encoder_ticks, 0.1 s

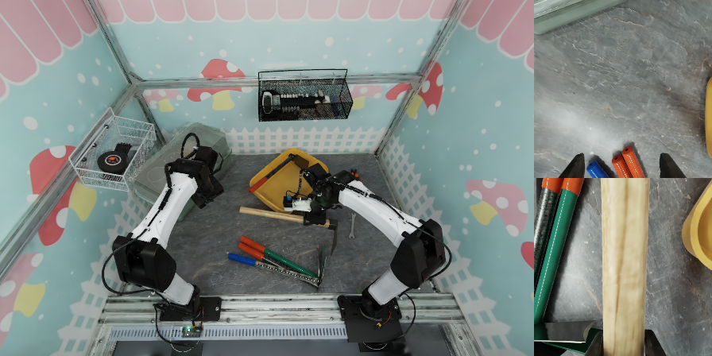R joints 31 93 81 -68 -14 -48, 259 -101 156, 1 28 -96, 99 -17 -4, 25. L joints -13 90 89 -73 -7 -52, 325 250 202, 26 5 -96, 64 -76 13, 53. Camera -122 42 882, 62 0 -78, -1 -100 0
2405,3111,2969,1271,1890,1501,25,1898,3076,3058,1212,1971,1453,53

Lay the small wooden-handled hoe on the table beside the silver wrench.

2334,3059,2928,1273,1899,1527,0,1898,3076,3058,1212,1971,1453,53
